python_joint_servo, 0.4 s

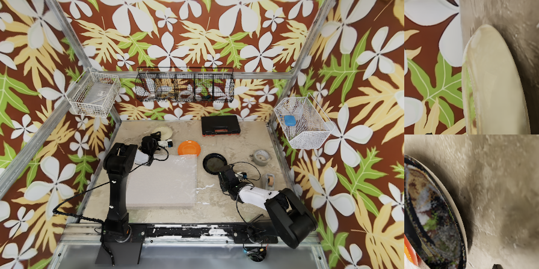R joints 31 77 22 7 12 101, 279 -169 40, 64 18 -74, -71 -21 -67, 32. L joints -8 134 64 54 -1 90, 569 235 38, 95 -12 -30, -29 4 -95, 54. Camera -114 -62 906, 63 1 -78, 1 -100 0
right.servo_j([0.535, 1.347, 0.388, 0.123, 0.202, 1.767])
right.gripper.move(0.032)
left.servo_j([-0.132, 2.339, 1.112, 0.947, -0.012, 1.572])
left.gripper.move(0.054)

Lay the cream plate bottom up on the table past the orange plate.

right.servo_j([0.489, 1.574, 0.459, 0.325, 0.167, 1.732])
left.servo_j([-0.133, 2.193, 1.270, 0.281, 0.001, 1.573])
left.gripper.move(0.055)
